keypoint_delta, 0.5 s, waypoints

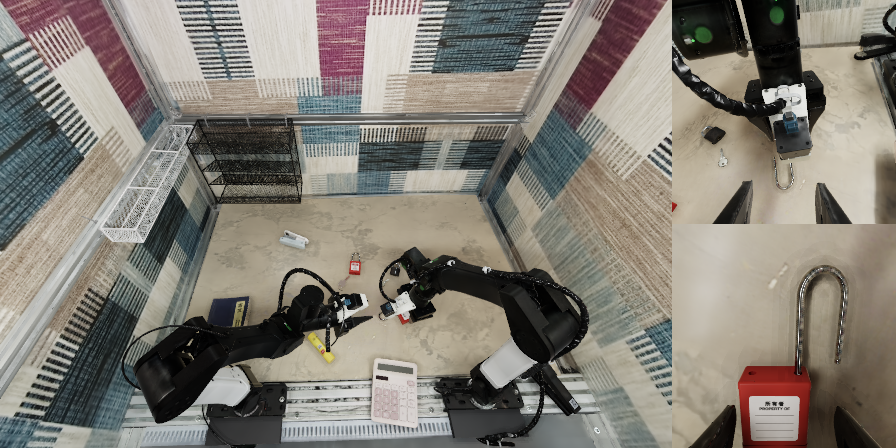R 209 857 346, -17 98 -5, -35 -1 94, 62. L 67 743 305, 92 30 27, 23 14 -96, 40. Camera 884, -1 77 63, 100 2 0

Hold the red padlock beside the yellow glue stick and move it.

R498509496504497493504502493 L500500500501500496499499504
